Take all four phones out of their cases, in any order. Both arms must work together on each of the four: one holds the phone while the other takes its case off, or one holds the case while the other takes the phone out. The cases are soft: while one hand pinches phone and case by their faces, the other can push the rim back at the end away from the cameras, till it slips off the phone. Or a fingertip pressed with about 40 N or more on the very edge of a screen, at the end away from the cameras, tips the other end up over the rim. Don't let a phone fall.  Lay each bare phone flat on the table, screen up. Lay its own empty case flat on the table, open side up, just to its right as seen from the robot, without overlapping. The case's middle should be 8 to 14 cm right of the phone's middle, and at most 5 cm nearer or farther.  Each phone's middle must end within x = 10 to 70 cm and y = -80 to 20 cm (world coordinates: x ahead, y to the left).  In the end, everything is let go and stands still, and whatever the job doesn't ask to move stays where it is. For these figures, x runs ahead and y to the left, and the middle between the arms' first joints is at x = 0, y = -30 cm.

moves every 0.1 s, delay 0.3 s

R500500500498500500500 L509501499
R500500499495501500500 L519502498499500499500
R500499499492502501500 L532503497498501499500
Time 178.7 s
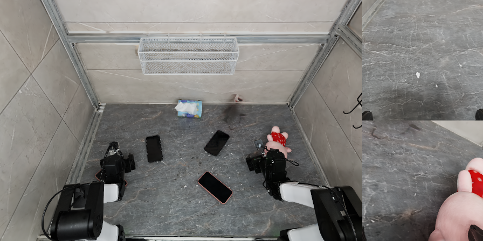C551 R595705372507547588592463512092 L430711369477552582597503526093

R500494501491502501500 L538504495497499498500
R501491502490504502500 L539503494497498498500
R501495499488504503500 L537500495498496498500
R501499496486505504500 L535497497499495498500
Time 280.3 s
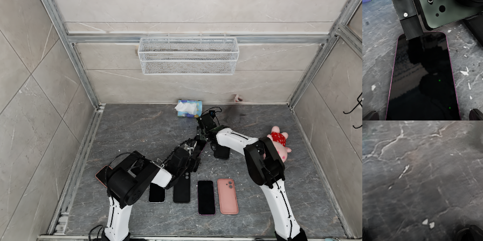C551 R542720412513573567599493488091 L517719379540553575589499454082

R495468518512500504500 L484480473494497504510
R497472515510501504500 L475493467492492506510
R497473514509501504500 L461516462488485507506
R498475512508501503500 L451531460486479508500
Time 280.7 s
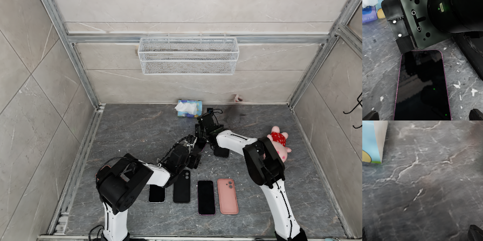C551 R540718416509565575600495492091 L517708379542549577588498453084

R498478510507501503500 L457534467487481507500
R498481508505501502500 L455531469489479507500
R498483506504500502500 L452527469490477506500
R498486504503500502500 L456526470491480506500
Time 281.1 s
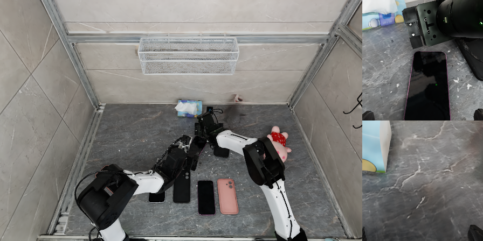C551 R539716418509562578600496492091 L510703372534549580593497463090

R499489502 L453524469491478506500
R499492500 L450526468491476506500
R499495500 L454527469491479507500
R499498500 L450527467491477507500
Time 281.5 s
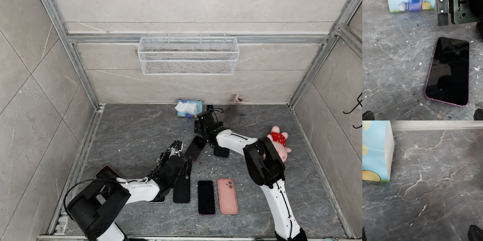C551 R539713420508559580600497492091 L501704367519551584598496480090

L447527465491475507500
L452527467491479508500
L447527466491478508500
L443527464490476509500
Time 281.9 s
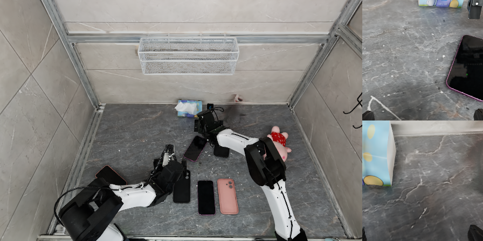C551 R539711420508558581600498492091 L492704362505552586600493499090

L449527465490479509500
L446525463490478509500
L442526460490476510500
L446525463490479511500
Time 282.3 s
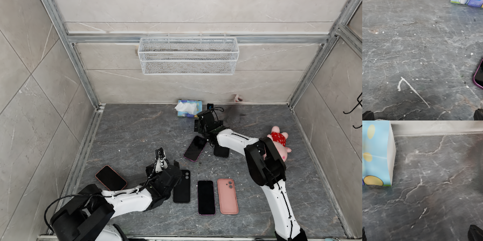C551 R539711420508558581600498492091 L483705357490553584598490518090

L443524460490478512500
L440524458490476512500
L445521461491479512500
L442518459491478512500
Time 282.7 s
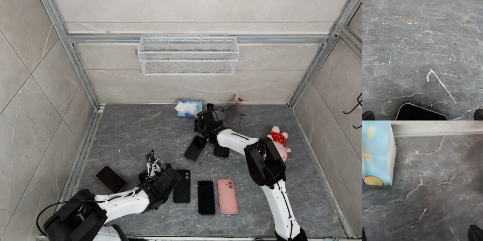C551 R539711420508558581600498492091 L475706353478556580593488534090

L440516458491477512500
L444514461491480512500
L444512462491480513500
L447510463491482513500
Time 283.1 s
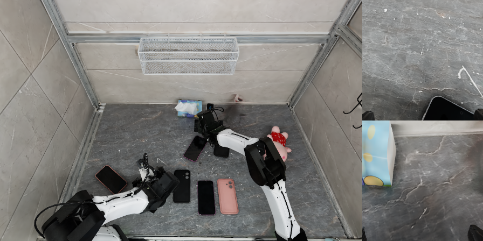C551 R539711420508558581600498492091 L466709347465559573585487551090

L449509464491483514500
L453507466492486514500
L458506468492489514500
L461505469491490514500
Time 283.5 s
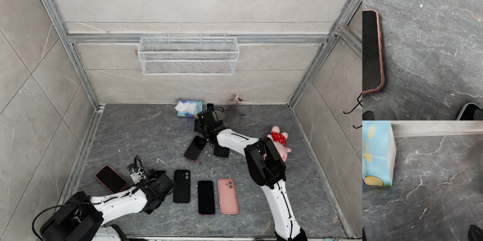C551 R539711420508558581600498492091 L456712341453561564573487567090

L462506469490491515500
L462506469490492515500
L463505470490493515500
L463505470490493515500
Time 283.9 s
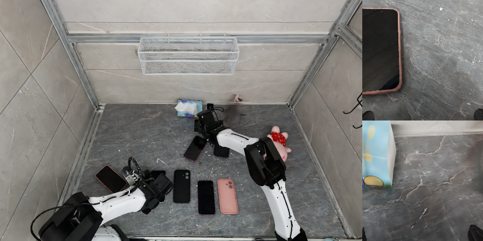C551 R539711420508558581600498492091 L452712339448562559566484574090

L464505470489494515500
L467505471489495515500
L470505472489497516500
L472505473489498516500
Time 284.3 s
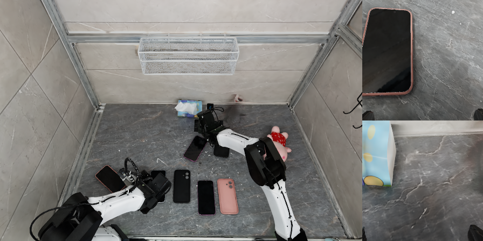C551 R539711420508558581600498492091 L449712338446562556562484577090

L472505473489498516500
L472505474489499516500
L473505474489499516500
L476503476489499514500
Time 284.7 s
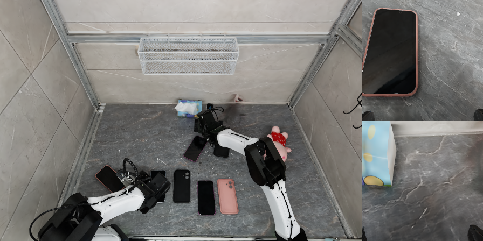C551 R539711420508558581600498492091 L448712337444562555559483579090

L481500482491499511500
L486500486492500509500
L489501488493500507500
L492501491494500505500
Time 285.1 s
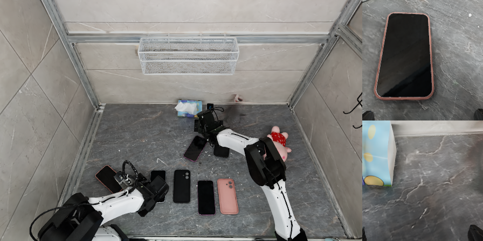C551 R539711420508558581600498492091 L444713334440560552559490580090

L495501494496500503500
L498501496497500501500
L499501498
hold
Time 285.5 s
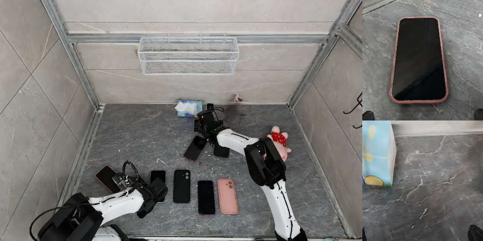C551 R539711420508558581600498492091 L441713331436559549560497580090

hold
hold
hold
hold
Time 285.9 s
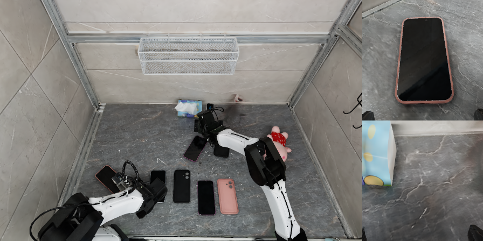C551 R539711420508558581600498492091 L441713330435559548559500580090

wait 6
L497503504
L492506507
L485511512
L485513516
L491510516
L499505517502504499500
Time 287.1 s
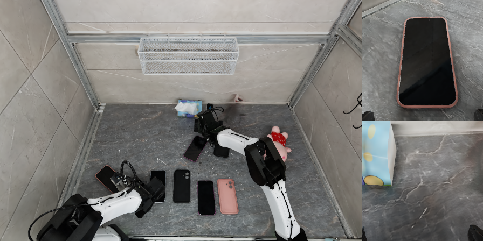C551 R539711420508558581600498492091 L438715331434559547558500582090

L503502515503504499500
L503501511502503500500
L502501507
L502501505
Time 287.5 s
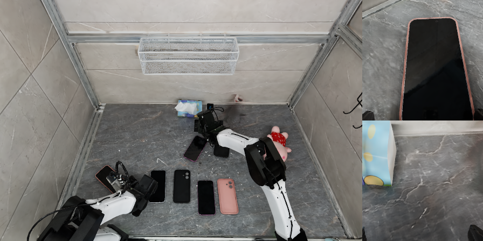C551 R539711420508558581600498492091 L433718333434560546558501582090

L501501503
L501501502
L501501502
L499504503
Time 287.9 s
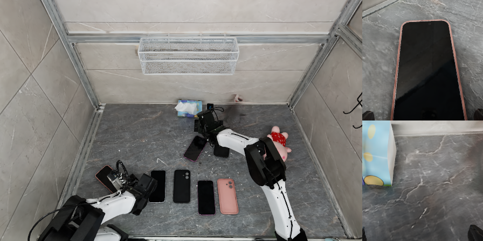C551 R539711420508558581600498492091 L434718335435559547559501581090

L497506503
L496509504
L498509505
L499508506
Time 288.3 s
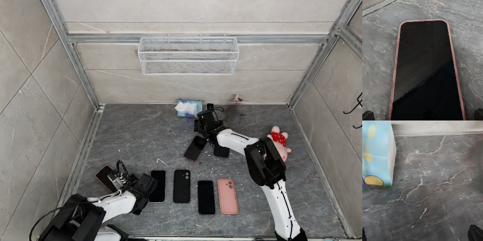C551 R539711420508558581600498492091 L434718335435559548559501580090

L500507506
L500505506
L501506505501501498500
L501508503
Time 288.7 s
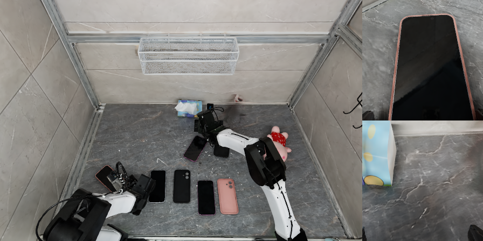C551 R539711420508558581600498492091 L432722335434559546559502581090

L501507500
L501507498497501498500
L501507497497501498500
L502507497497501498500
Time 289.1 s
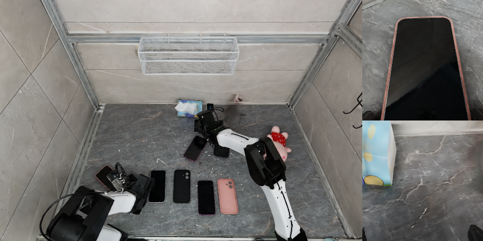C551 R539711420508558581600498492091 L432723337434558548559499581090

L502507497497501498500
L502507496497501498500
L502507496497501498500
L502507496497501498500
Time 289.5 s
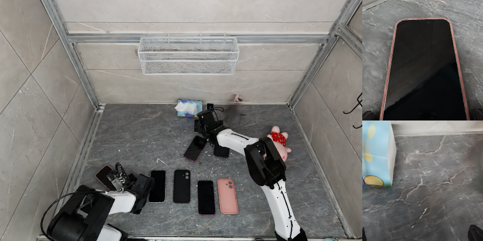C551 R539711420508558581600498492091 L431723337434557548559499581090

L502507496497501498500
L502507496497501498467
L502507496497501498467
L502507496497501498480
L502507496497501497483
L502507496497501497483
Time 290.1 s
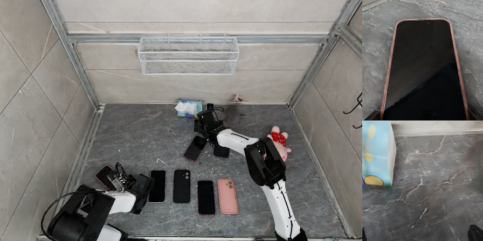C551 R539711420508558581600498492091 L431723337434557548559499581076

L502507496497501498483
L502499498
L502491500499501499490
L502474507502501501490
L501457513506501503490
L508452526508503504490
L514451537510505505490
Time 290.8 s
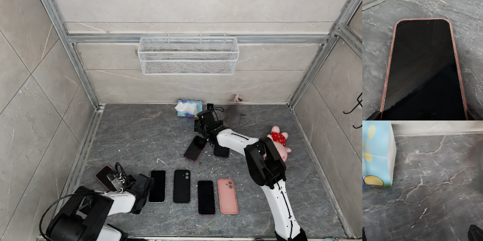C551 R539711420508558581600498492091 L432722337435559548559499581075

L513462534507504506490
L517472535506506506490
L523478537506508505490
L529479544507510503490
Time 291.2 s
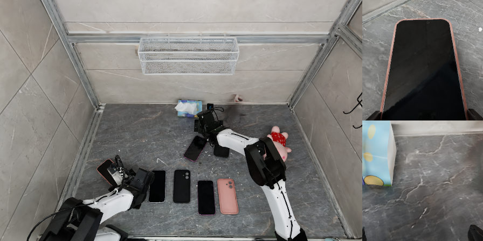C551 R539711420508558581600498492091 L434714342437558552562497578075

L525476541510508501490
L527474544511508500490
L530474546511509499490
L535475551510511499490
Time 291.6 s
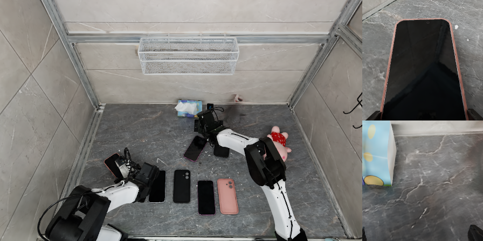C551 R539711420508558581600498492091 L440714349440559555569504572075

L529475544511508499490
L530477544512508499490
L531481545511509499490
L530481543511508498490
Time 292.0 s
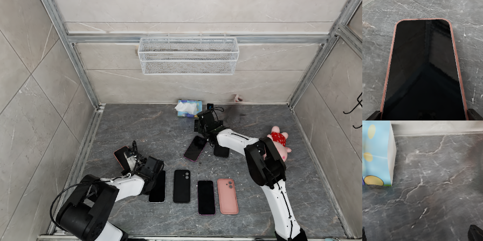C551 R539711420508558581600498492091 L447714358446560560576504564075

L525488538512506497490
L520494533513504497490
L516501524511503497490
L513503518509502497490
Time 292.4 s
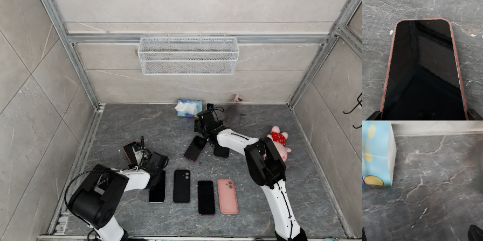C551 R539711420508558581600498492091 L453717366452561563582506557075

L512499512507502496490
L510501506503503497490
L509500504502503497490
L508500503501503498490
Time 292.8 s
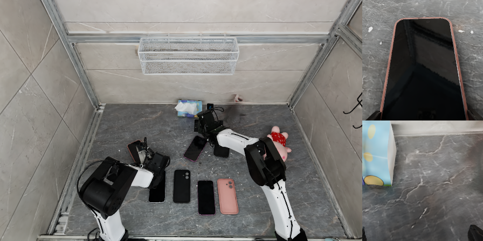C551 R539711420508558581600498492091 L456722370454560566583503555075

L508499503501503498490
L508499503501503498490
L508499503501503498490
L508499503501503498490
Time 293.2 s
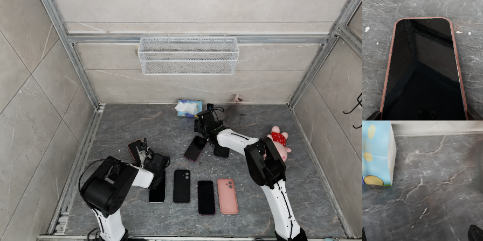C551 R539711420508558581600498492091 L456722370455559567584502555075

L508498503501503498514
L506497502500502499514
L505494501501501500511
L502492500
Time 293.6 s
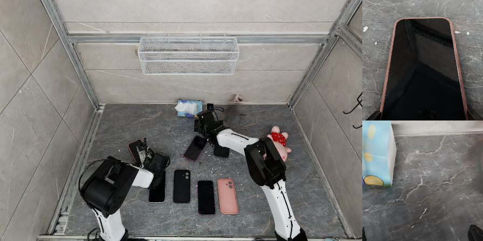C551 R539711420508558581600498492091 L457722371456560567584501554075

L502481497501499501506
L502470494501499501506
L503460492
L502453494503497500500
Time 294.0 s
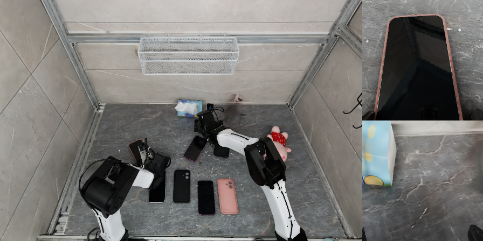C551 R539711420508558581600498492091 L459723371459561568586500552087

L500461498504495500500
L497471499504495500500
L494482500503494501500
L493484501504494501500
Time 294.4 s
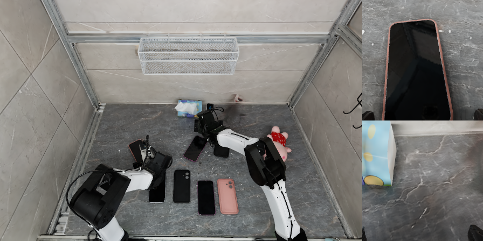C551 R539711420508558581600498492091 L461715368461562568587501548090

L494482504506494500500
L496480506507495500500
L496480507507495500500
L496480507507495500500
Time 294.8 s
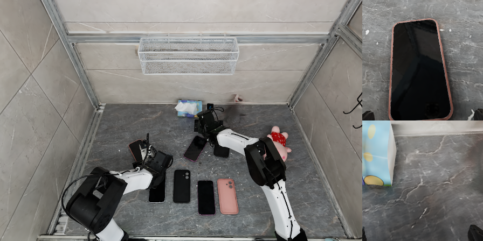C551 R539711420508558581600498492091 L461714366461564566587504549090

L496481506507495500500
L496486504506496500500
L496493502503497501500
L498498500
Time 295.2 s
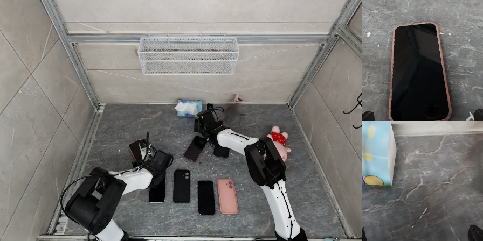C551 R539711420508558581600498492091 L461713367460563567587503549090

L499500500
hold
hold
hold
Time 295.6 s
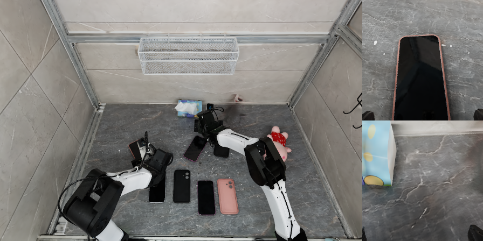C551 R539711420508558581600498492091 L460709368457559568585500553090

R493500494500498500500 L500502502496501498500
R486500488500497500500 L498502504494501497500
R477501479500494500500 L497503507490501494500
R467501470500492500500 L496506507486501492500
R463497467501491500500 L495509506483501490500
